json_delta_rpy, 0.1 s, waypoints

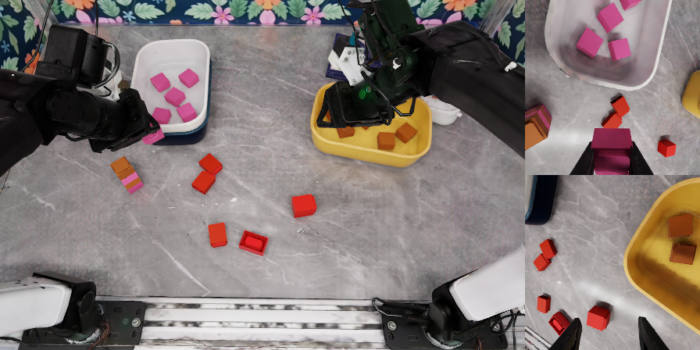R 320 -125 158, 23 41 -88, 31 -89 -33, 51. L 296 206 162, 43 -29 -85, 23 -88 41, 31. Camera -90 -6 701, 48 1 -88, 1 -100 -1

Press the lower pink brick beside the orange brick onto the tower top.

{"right": {"position": {"x": -20.1, "y": -39.8, "z": -16.9}, "rotation": {"roll": -17.4, "pitch": -9.5, "yaw": 6.6}, "grip": 0.55}, "left": {"position": {"x": -33.4, "y": 52.7, "z": -29.6}, "rotation": {"roll": 16.2, "pitch": 23.9, "yaw": 20.9}, "grip": 0.00}}
